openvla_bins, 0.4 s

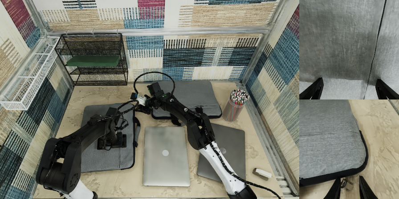R -74 49 1062, -74 25 63, 15 -85 51, 29. L -175 233 894, 2 59 81, 100 -8 3, 87. Camera 876, -3 -64 -77

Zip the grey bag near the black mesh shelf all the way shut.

129 131 131 128 128 128 77 128 128 128 128 128 128 244
